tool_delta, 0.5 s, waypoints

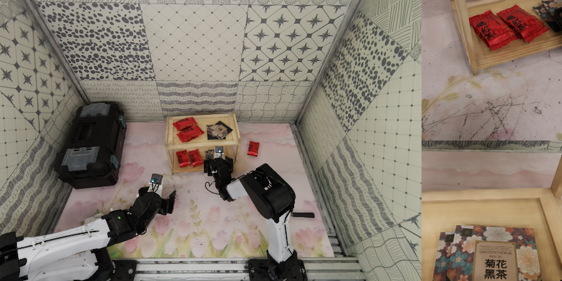R 46 828 551, -8 40 91, 100 1 8, 86. L -170 754 351, 22 51 83, 97 1 -26, 86. Camera 882, 1 78 63, 100 -2 0

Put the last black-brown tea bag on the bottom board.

R476502430501498497499 L500500500500500500501
